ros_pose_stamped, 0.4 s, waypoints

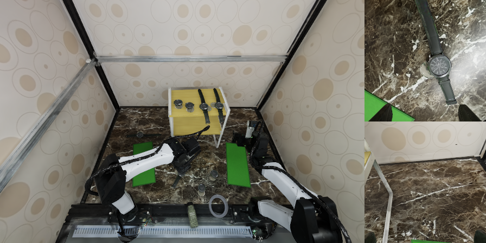R 368 -292 194, 92 -4 -38, -5 -100 -3, 94. L 207 62 125, 21 -1 -98, -76 -63 -15, 66. Camera -119 53 876, 64 0 -77, 0 -100 1
right_pose: {position: {x: 0.3677, y: -0.2916, z: 0.1942}, orientation: {x: 0.830, y: -0.031, z: 0.556, w: 0.001}}
right_gripper: {position: 0.0938}
left_pose: {position: {x: 0.2074, y: 0.0624, z: 0.1246}, orientation: {x: -0.898, y: 0.428, z: -0.098, w: 0.039}}
left_gripper: {position: 0.0660}

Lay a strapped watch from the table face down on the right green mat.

right_pose: {position: {x: 0.3678, y: -0.2916, z: 0.1942}, orientation: {x: 0.830, y: -0.031, z: 0.557, w: 0.001}}
left_pose: {position: {x: 0.2083, y: 0.0429, z: 0.1059}, orientation: {x: -0.875, y: 0.482, z: 0.008, w: 0.039}}
left_gripper: {position: 0.0653}
